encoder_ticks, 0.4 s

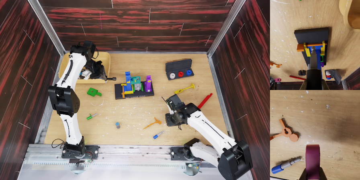R joints 29 62 40 -58 -1 21, 162 -207 81, 14 11 -98, 16 -98 -8, 15. L joints -9 117 116 -83 23 -102, 395 183 185, 3 -40 -92, 100 5 1, 19. Camera -137 -15 981, 49 2 -87, 2 -100 -1
2376,2754,2506,1390,2036,2284,15,1950,3376,3363,1101,2313,892,19

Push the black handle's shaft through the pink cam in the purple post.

2257,2928,2718,1283,1866,2325,0,1823,3339,3370,1094,2165,939,0
